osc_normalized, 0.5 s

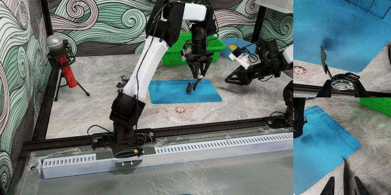R 260 -175 61, 58 62 -53, 72 -69 -1, 30. L 260 -37 93, -17 -7 -98, 28 -96 2, 36. Camera -662 364 557, 84 -17 -51, -18 -98 2

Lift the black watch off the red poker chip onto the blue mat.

[-0.025, -0.075, -0.205, -0.087, 0.081, -0.028, 0.36, 0.000, 0.000, 0.000, 0.000, 0.000, 0.000, 0.33]
